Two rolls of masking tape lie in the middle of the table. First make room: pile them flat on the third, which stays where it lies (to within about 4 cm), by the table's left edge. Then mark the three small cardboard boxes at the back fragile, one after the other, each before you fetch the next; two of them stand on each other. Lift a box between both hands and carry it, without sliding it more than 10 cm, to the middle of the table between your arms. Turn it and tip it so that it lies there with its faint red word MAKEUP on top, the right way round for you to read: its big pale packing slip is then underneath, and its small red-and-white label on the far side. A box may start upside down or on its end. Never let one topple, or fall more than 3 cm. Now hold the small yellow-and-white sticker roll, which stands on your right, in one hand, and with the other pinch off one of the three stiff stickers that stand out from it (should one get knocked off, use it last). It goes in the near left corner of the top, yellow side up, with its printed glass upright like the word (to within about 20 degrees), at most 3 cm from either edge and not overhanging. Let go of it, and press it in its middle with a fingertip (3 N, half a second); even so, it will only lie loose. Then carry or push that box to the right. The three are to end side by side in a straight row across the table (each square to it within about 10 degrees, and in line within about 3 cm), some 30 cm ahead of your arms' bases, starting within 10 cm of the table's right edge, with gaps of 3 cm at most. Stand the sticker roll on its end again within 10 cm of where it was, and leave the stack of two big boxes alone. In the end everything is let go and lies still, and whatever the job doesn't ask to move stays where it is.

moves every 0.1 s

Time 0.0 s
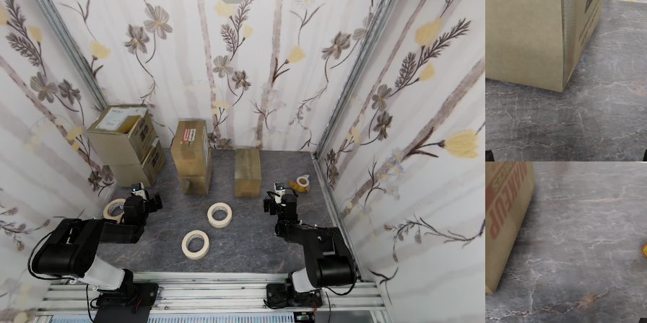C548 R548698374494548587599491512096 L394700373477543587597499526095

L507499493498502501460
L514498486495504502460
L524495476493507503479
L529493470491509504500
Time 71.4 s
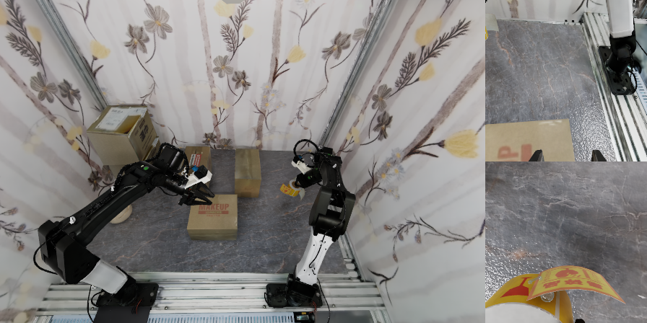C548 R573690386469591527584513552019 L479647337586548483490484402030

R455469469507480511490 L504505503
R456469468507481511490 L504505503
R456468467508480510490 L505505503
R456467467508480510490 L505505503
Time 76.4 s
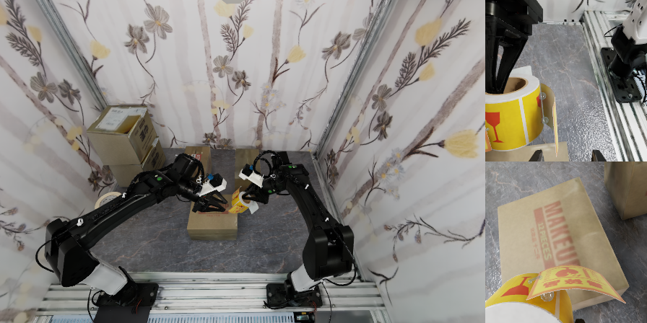C548 R508661352422563506524520595019 L491651333585550484489487401030

L514514506500497503500
L512515508499497503500
L511515507499497502500
L511515506499498502500
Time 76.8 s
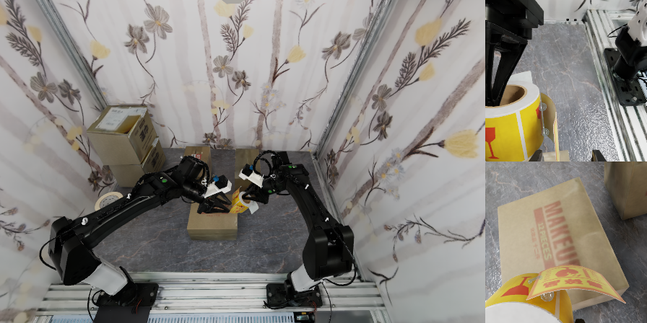C548 R508661352422563506524520595019 L494653333584551485490487401030

L511515505
L508514506
L507514506
L508515505
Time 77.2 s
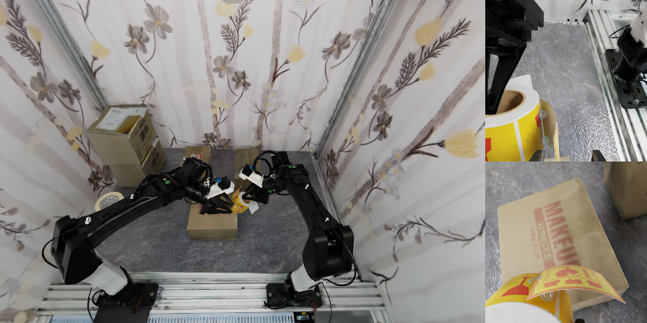C548 R508661352422563506524520595019 L496654333585551485491487401030

L508515504
L507514504
L504512506
L503511506
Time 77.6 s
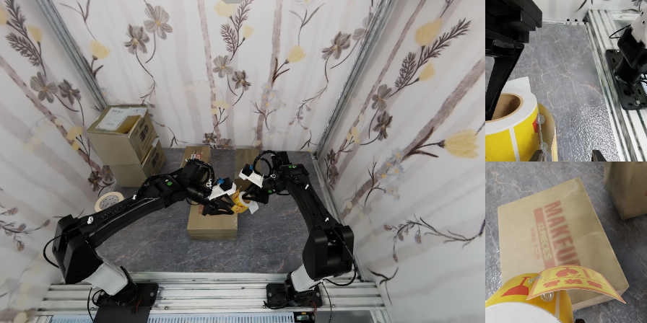C548 R508661352422563506524520595019 L497655332584551485491487401030

L503511506
L502511506
L502510505
L501506503
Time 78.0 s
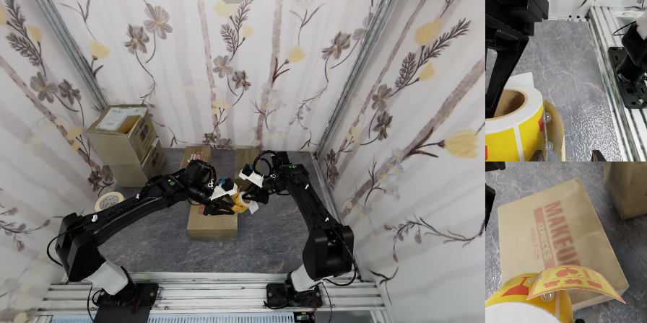C548 R508661352422563506524520595019 L498657333584553485492486401030

L500502501
hold
hold
hold
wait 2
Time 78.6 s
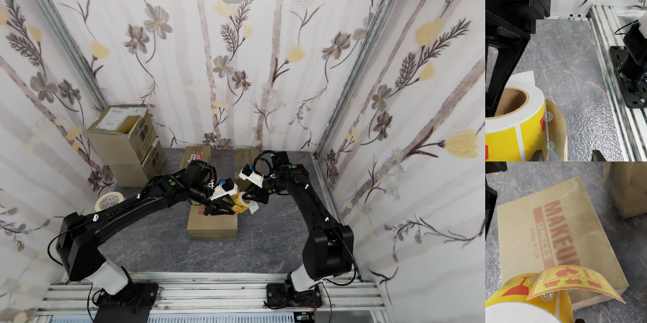C548 R508661352422563506524520595019 L498658334584553486492486401030

L499499500500500500469
L500499500500500500469
L500499500500500500489
hold
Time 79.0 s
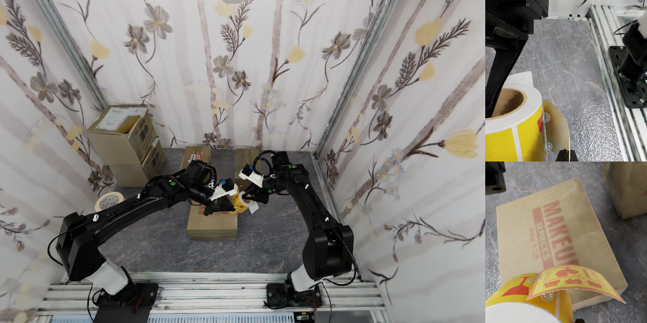C548 R508661352422563506524520595019 L498658333584553485492486401000

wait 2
R505503501 L495496498
R510506503 L491493496
R519512507499502499490 L483491494498498501500
R529517511500504497490 L477489491495497501500
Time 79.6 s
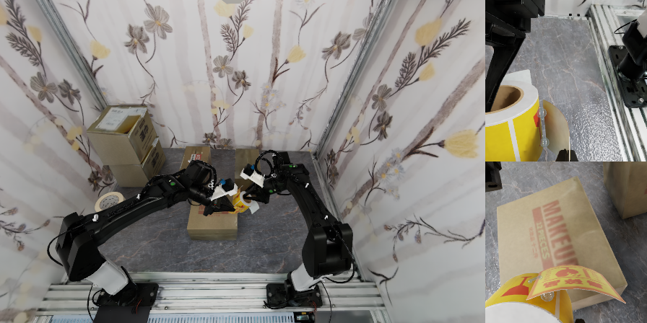C548 R510662354422562507525522594019 L497658333583553485492485401000

R539519512500510493490 L471490491491493502500
R538516509499514492490 L471492494488490501500
R535511507498517491490 L475498494484488502500
R535505509500520491490 L478503495481487503500
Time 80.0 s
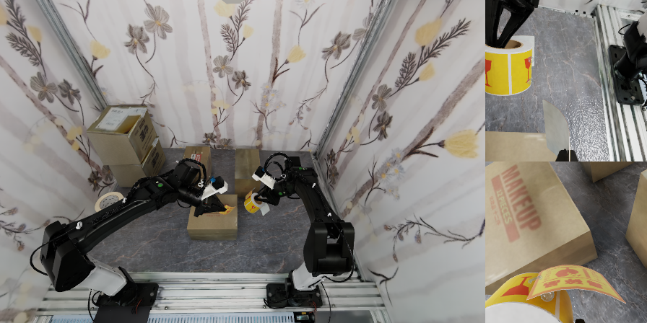C548 R523670356429569514541525588019 L489657332583554489504475403000

R538501512501522491490 L479503496479486503500
R540501515501523491490 L479502497479485502500
R541505519500523491490 L481501497480485502500
R541508522499522491490 L482500497481486502500
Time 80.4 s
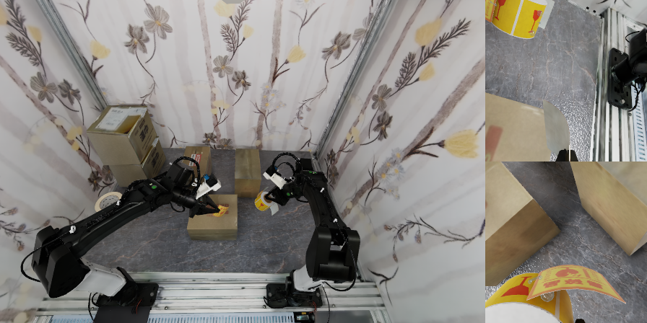C548 R535673360440575526562523575019 L484659332583556491519458412000

R533505518500517493490 L487499497485489501500
R533506520500516493490 L487500497486489501500
R534510522499516494490 L487501497486489501500
R536511524499516494490 L487501498487489501500
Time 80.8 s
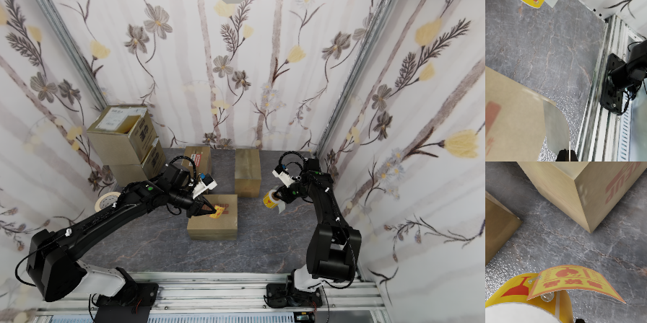C548 R545677364450580533575521563019 L481660332582556493530446421000

R538511528499517494490 L486500499488489502500
R538509530500517493490 L486501499487489502500
R538506532501516493490 L486502499487489502500
R539503535501517493490 L486503499487488502500
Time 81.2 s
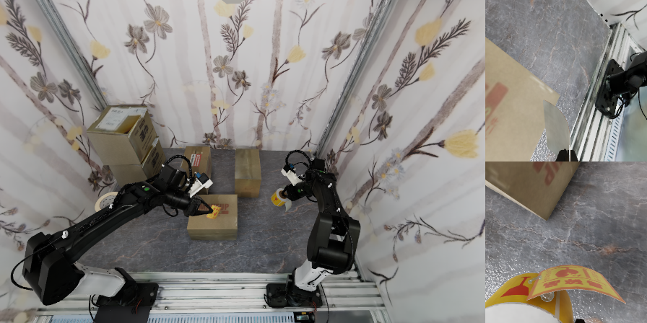C548 R556683370459584535585521549019 L478661333582557495539438432000

R540502537501518492490 L485504499486488503500
R536501534502517493490 L486503499487489502500
R537502535501518492490 L486503500487488502500
R538501536501519492490 L485504499486488503500
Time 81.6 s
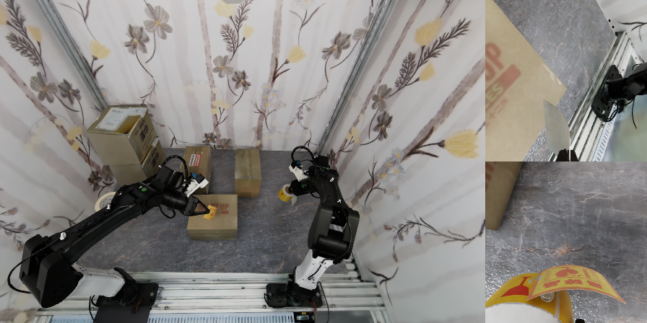C548 R566687377470588538593517533019 L474663333581559496547431446000

R535499535502517492490 L486503499487489503500
R536498535502518492490 L485504499487488503500
R537498536501520492490 L484505499486487503500
R533496534502517493490 L486505498487489502500
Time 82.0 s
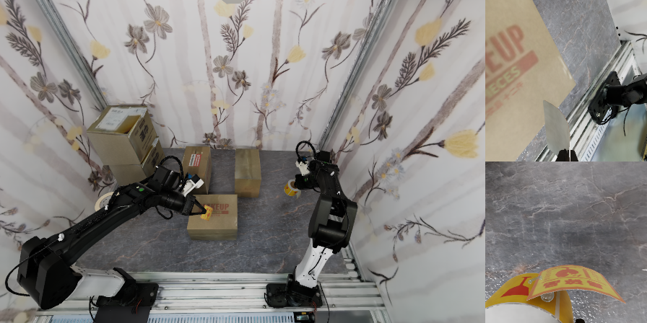C548 R575689386482590539598512517019 L471664334580560498555426461000

R534498535501519492490 L486505498487489502500
R535499535501520492490 L485507498486488503500
R531497531501518492490 L487505498488490502500
R532501530500518492490 L486506498487489502500
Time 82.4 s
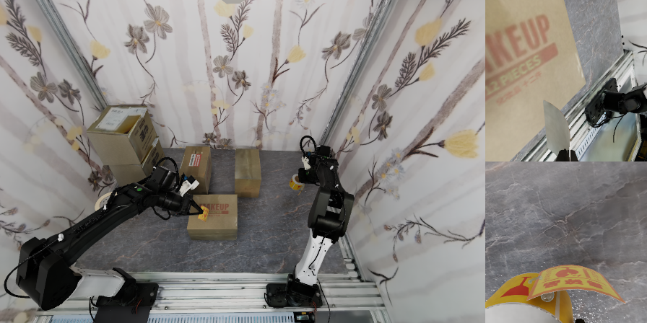C548 R583692395494592539600506501019 L468667335578562499560424476000

R533504530500520492490 L485507498487489502500
R527502525501516494490 L488505497490491502500
R524509520500514494490 L489505497490492502500
R521511517501512495490 L490505497491493502500
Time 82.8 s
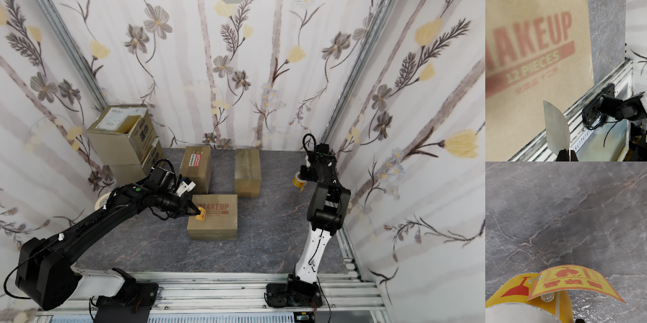C548 R589696400503593536599502487019 L466669335577563499563423489000

R519509518502510495490 L489506497492493502500
R515510515503507495490 L490509497493494502500
R512507514504505496490 L492510497494495502500
R510504513505503496490 L493510497496496501500
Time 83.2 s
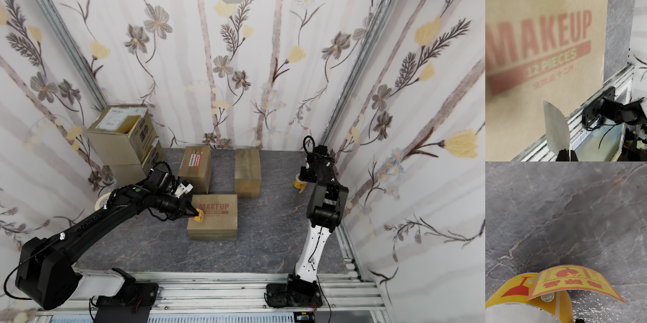C548 R591701402506594534598500482019 L464672335576565498565424498000

R508504511505503496490 L495507498497497501500
R508507509504502497490 L496506500
R507508507503502497490 L497504501
R507508508503502497490 L497506501
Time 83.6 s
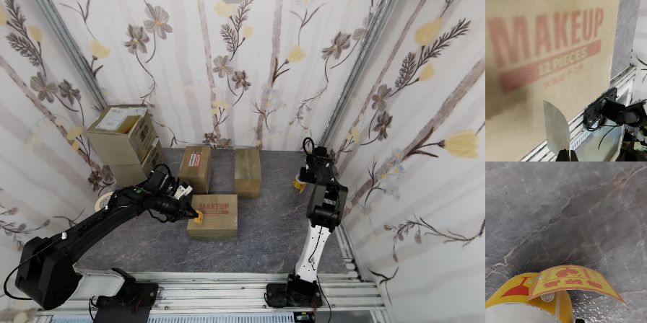C548 R592703403507593535598500481019 L463674334576565498565424500000

R506506508503502497490 L497506500
R506506508503502497490 L497506501
R506506507503501497490 L498506502
R506504507503501497490 L498505502
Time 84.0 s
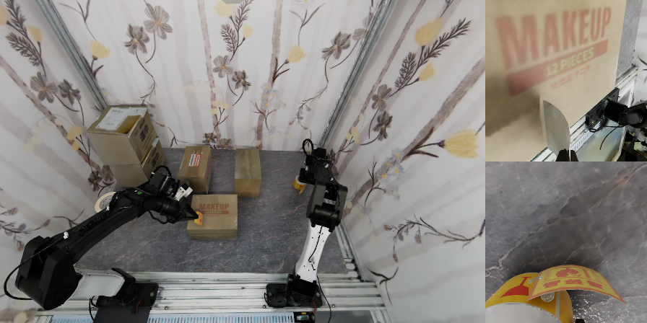C548 R592705403507593536598500481019 L463676334576565498565424500000

R506503507502501498490 L498503501
R506501507503501497490 L498502501
R506499507503501497490 L497502501
R506498507503501497490 L497502501
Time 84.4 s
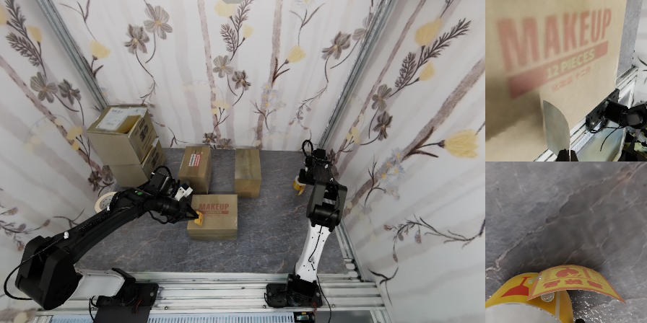C548 R592707403507593535598500481019 L463676335576565499565424500000

R506497507503501497490 L497502500
R505498506502501498490 L498502500
R504498505
R502499504
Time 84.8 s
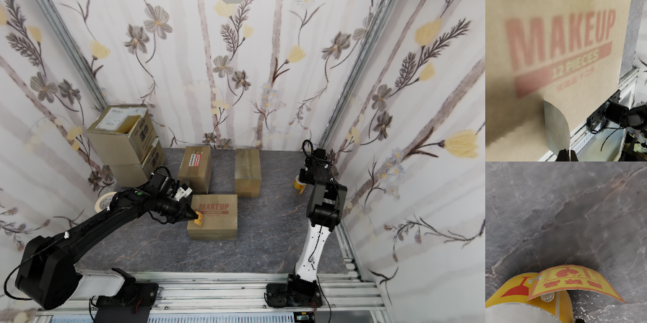C548 R593707404509593537598498480019 L463676335576565499565424501000

R502498503
R502498503
R501498502
R501498501
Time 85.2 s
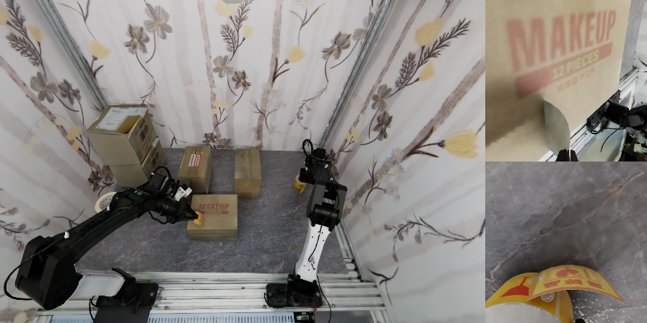C548 R593706405509592537598498480019 L462677335576565499565424501000

hold
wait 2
R500499500501500500515 L500499500501500499520
R500499499500500500515 L500499500501500499520
R500499499500500500513 L500499500501500500514
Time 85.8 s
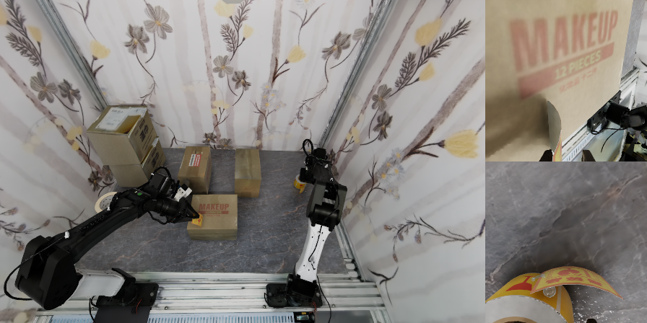C548 R593706405510592538598498480033 L462677335576565499565424501019

L500497500
L500497500
L501498500
R499495498 L496502500500500506500
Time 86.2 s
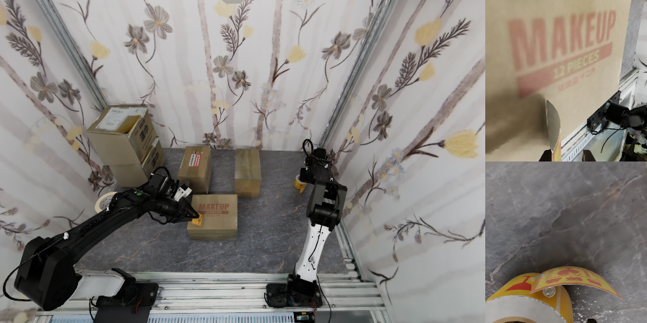C548 R593706405510592538598498480033 L462677335576565500565424501019

R499490497 L492506500500500513500
R498482496 L488509500499500520500
R498472495 L486511500499501525500
R499461496 L485516497497501526500
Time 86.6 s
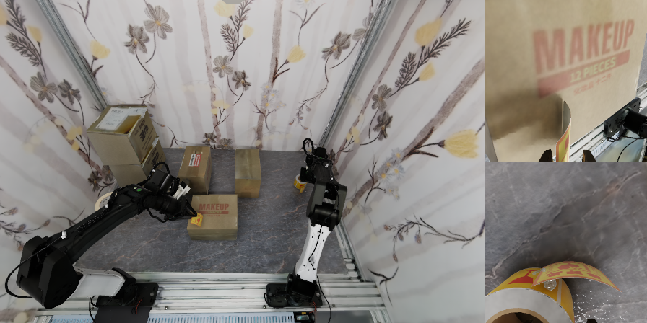C548 R593705404509593536598498480033 L459677336564576502577436500019

R499452495 L482519495496501525500
R499445495 L478517495496500520500
R498445494 L478513496497500515500
R497456492 L483509496497501510500
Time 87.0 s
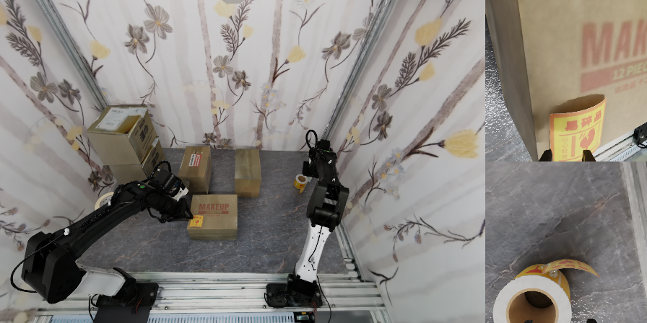C548 R594692405510592538598498480033 L454681335550586501586450501019

R497461491 L487497497498501508500
R497463490 L488488498498501508500
R497462492 L489480499498501509500
R498465492 L488479498498501509500
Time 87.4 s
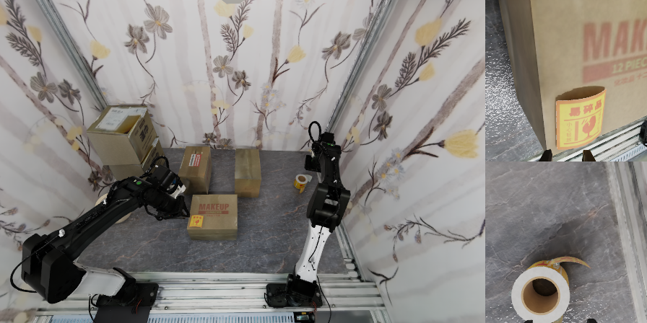C548 R594681405510591539598498480033 L452675336546589503589454499019

R497480491 L490490495496501508500
R497492491497500501500 L492500493495500507500
R497501491496500501500 L494507494494500506500
R498502493 L496506496495500504500
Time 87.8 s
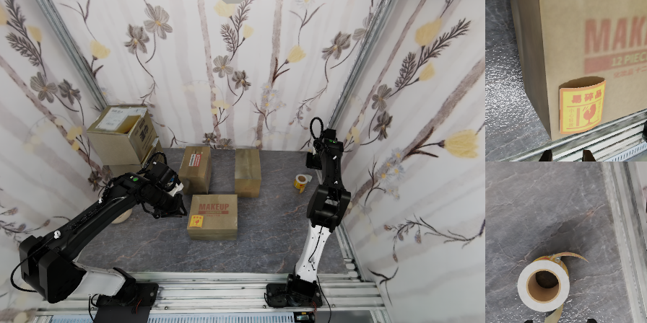C548 R593677404510592539598498480033 L450673335542591502591458500019

R499501495 L498505498496501503500
R499500497 L499504498497501503500
R499500498 L499503499498501502500
hold
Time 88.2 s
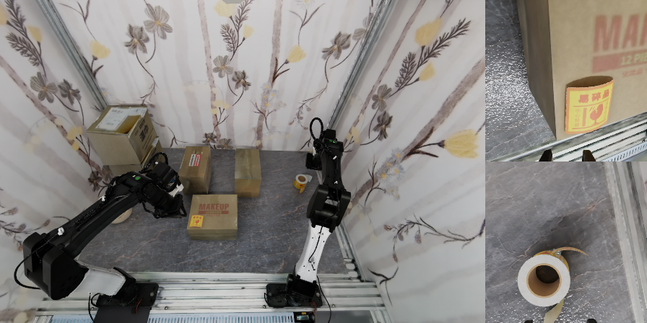C548 R593678403509592537598498480033 L450674335540592499592460501019

hold
hold
hold
hold
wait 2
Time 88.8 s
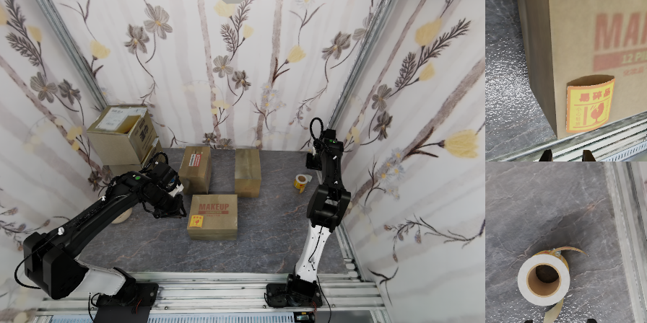C548 R593678403509592537598498480033 L450674334540592499592460501019

R492500494500499501467 L502500500501503501480
R483499488499498502467 L504499500502506503480
R473499479498497503487 L505499500504510505494
R464490476500496503500 L507499499505513506500
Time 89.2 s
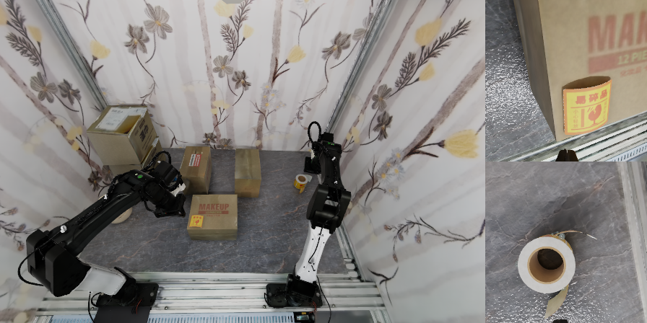C548 R589682398507595531598499480000 L451673335537593499593463494000

R468484483503496502500 L504501498504510505500
R467482484504496502500 L504501499504511506500
R467487482503496503500 L504501499505512507500
R463493477500496505500 L506500499505514507500
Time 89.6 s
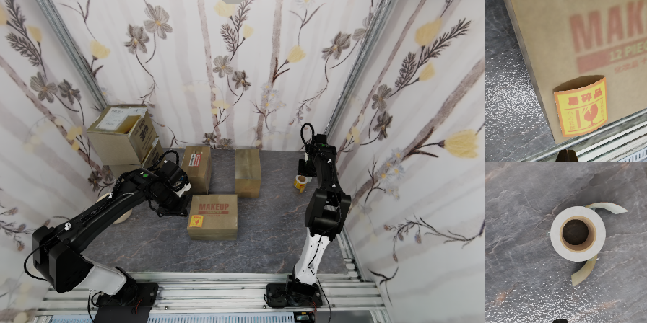C548 R580679392505595531599500484000 L453673335532595499593468481000

R459493475500496505500 L506500499506515507500
R457492475500496506500 L504501499506515508500
R457492473500496506500 L504501499506515508500
R458491473500496507500 L504501499506515508500
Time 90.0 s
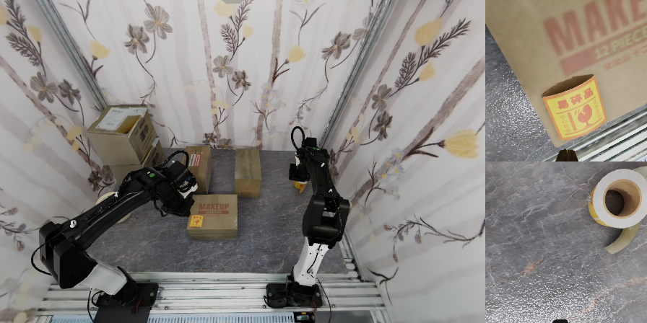C548 R568678384501596529599503488000 L455673335526597501591476465000

R458493472499496507500 L505500499506515508500
R459495471499496507500 L505500499506515508500
R458496469498495507500 L505500500506514508500
R457496468497495507500 L504501500506514508500
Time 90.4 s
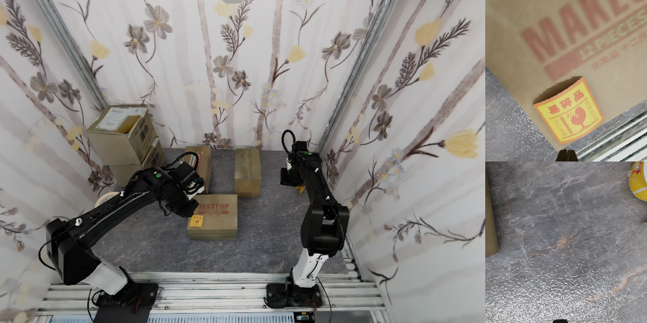C548 R556677377495596527599507493000 L457673335520598503586484451000

R458496469497496507500 L503501500506514508500
R458497467497496507500 L503501500505513508500
R459498465496497507500 L503501500505512507500
R460497465496497507500 L503501500504511507500
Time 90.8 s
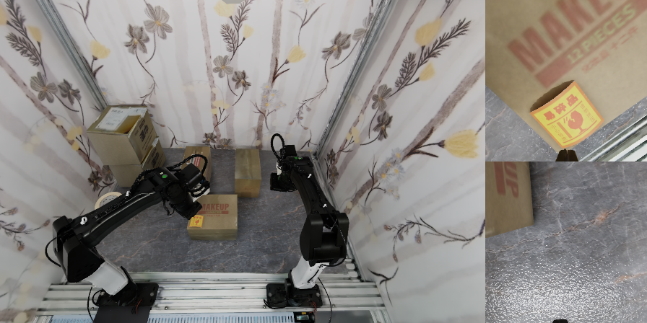C548 R543676369490597524599511497000 L459673335514599506579492439000

R460497466496497507500 L502504500504510506500
R460499466496497507500 L503506500504509505500
R460500465495497507500 L502509500504509505500
R460501465495497507500 L502513500503506504500
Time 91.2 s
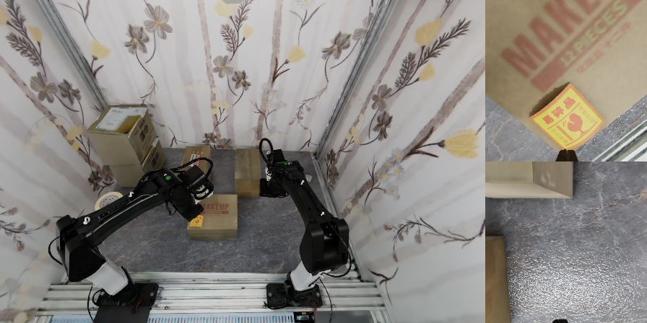C548 R531676361485597521599515501000 L460673335511599508573498432000

R461502465495497507500 L501517500502504503500
R463502467495497507500 L500520500500502502500
R462505468495497507500 L501519500
R462507470496498507500 L501516501
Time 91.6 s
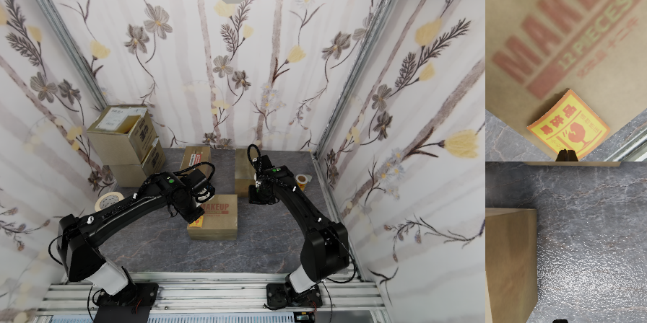C548 R519677352480597516598520505000 L460677335509599509571500430000

R469507475497498506500 L501514501
R473512483498499505500 L501512500
R476517489499500505500 L500511500
R480523493499500504500 L500512499
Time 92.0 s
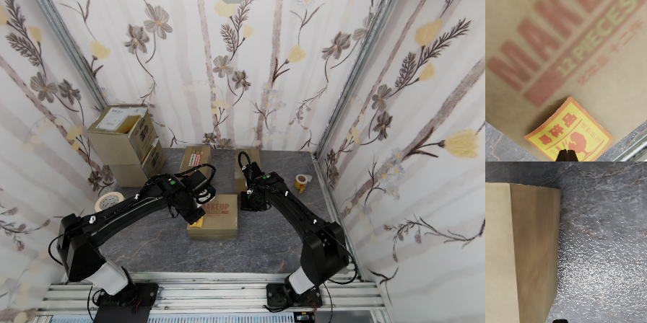C548 R511681347477597513597522506000 L460679335509599509571500430000

R484525497499500504500 L500513499
R488521501500500503500 L499517499
R490520502 L499521499
R491516500 L499524499
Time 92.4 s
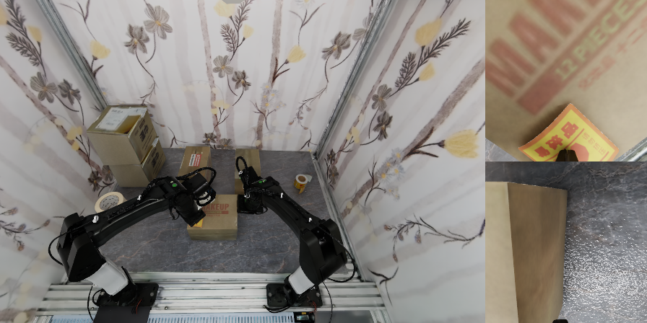C548 R508686347476596514597523505000 L460684335509599508571500430000

R493513498 L500523499
R495510497 L500518500
R496509495 L500519499
R497509495 L500519499
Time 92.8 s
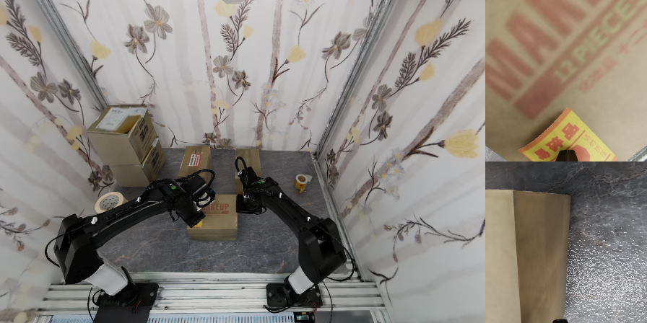C548 R507687348475596515597524505000 L460684335510599510571500430000

R498509494 L499519499
R498509494497498501500 L499519499
R498507494 L499519498
R498504497 L499519498
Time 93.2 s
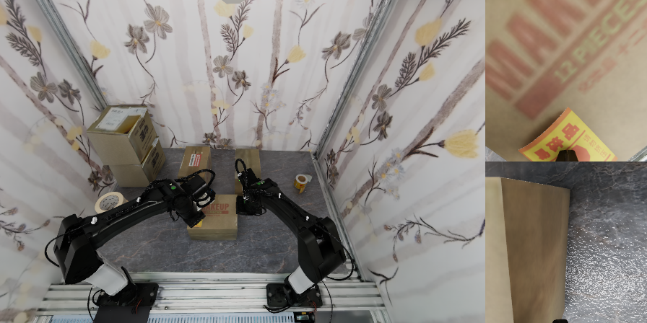C548 R507689347475596513597525505000 L460684335511599510571500430000

R498501498 L499519498
L499512499
L500504499
L500497499
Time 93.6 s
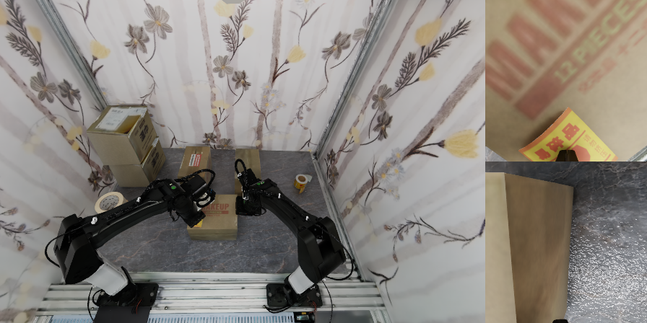C548 R507689347474596512597525506000 L460684335510599510571500430000

L500490499
L498481499
L495477497
L494478496500500501500
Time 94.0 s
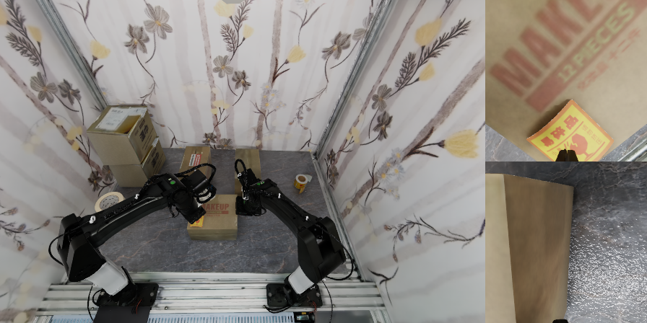C548 R507689347474596512597525506000 L461678336510599510571500429000

L493485495
L491487495
L491488496500500500500
L491488497
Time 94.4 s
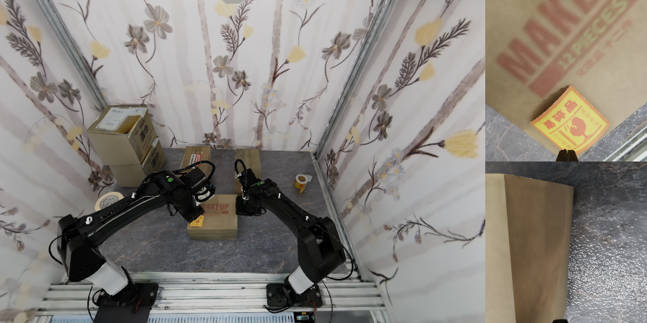C548 R507689347474596512597525506000 L460675335509599509570500429000

L491488498502499499500
L491485499502499498500
L492483499503499497500
L492484499503499497500
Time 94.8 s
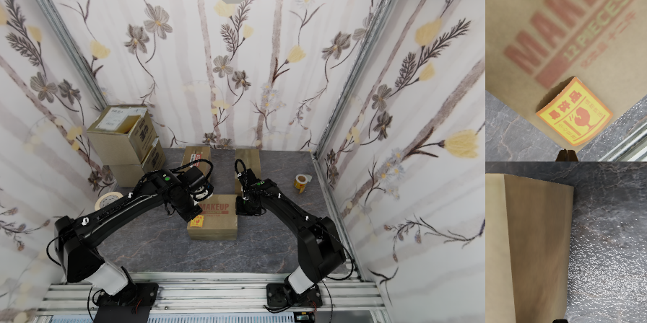C548 R507689347474596512597525506000 L458673335509599509570500429000

L494488499502499497500
L495490499
L496492499
L497492500
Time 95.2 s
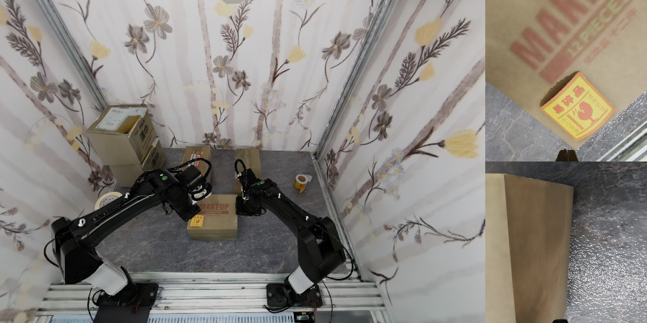C548 R507689347474596512597525506000 L457672335509599510570501429000

L497493500
L498493500
L498494499
L499495499
L500498499
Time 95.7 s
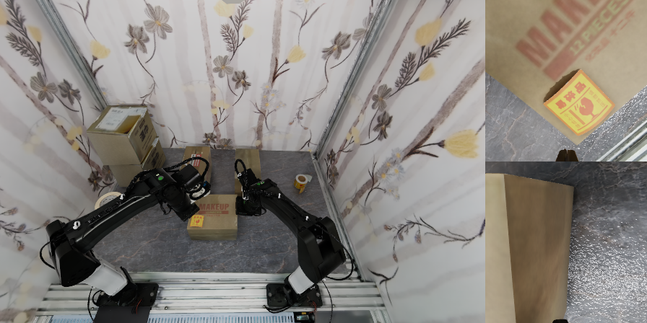C548 R507689347474596512597525506000 L456670335511599512570501429000

hold
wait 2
L494503503501503499500
R501499500 L488504506501506497500
L480508509502511494500
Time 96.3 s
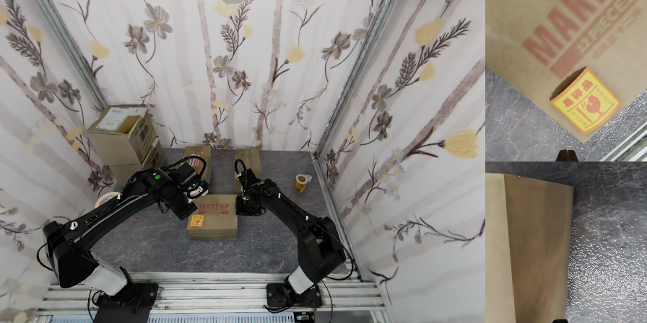C548 R507689347474596512597525506000 L454670336513598512570500428000

R502499500 L476511511503515492500
R502498500 L478516511505520489500
R502497500 L481519512507524486500
R502497500 L487521511508526483500
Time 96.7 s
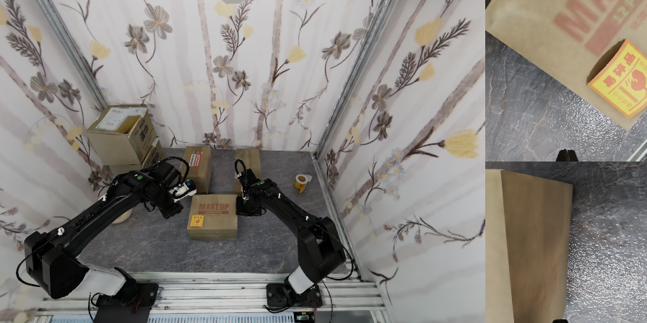C548 R507689346474596512597525506000 L442675339524597511561495421000

R501497501 L493521511510527481500
R501496501 L501520511511528480500
R501496501 L506520510512529480500
R501495501 L511518510512529480500
